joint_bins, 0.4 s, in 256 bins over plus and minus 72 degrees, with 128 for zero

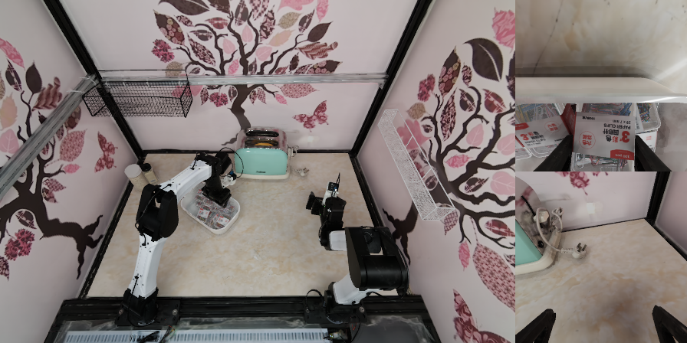R joints -1 89 22 46 6 8, 391 -327 111, 93 -12 -35, -16 -98 -8, 93. L joints -25 132 114 -73 3 10, 393 106 71, -4 -3 -100, -59 -81 4, 50. Camera -129 -60 899, 64 0 -77, -1 -100 -1

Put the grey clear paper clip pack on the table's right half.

128 128 128 128 128 128 255 115 116 127 142 116 85 100
